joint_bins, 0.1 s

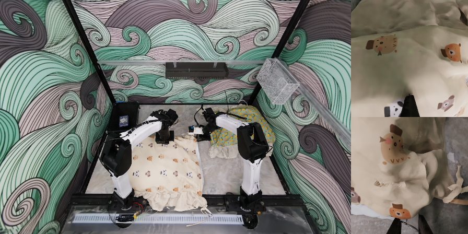R joints 21 118 85 -49 -26 -69, 363 -91 53, -1 45 -89, 100 3 0, 23. L joints -34 103 85 -67 0 -35, 291 108 122, 8 -5 -100, 1 -100 5, 0. Camera -153 45 866, 66 1 -75, 1 -100 -1

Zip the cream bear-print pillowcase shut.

128 129 129 127 128 128 32 128 127 130 127 128 128 0
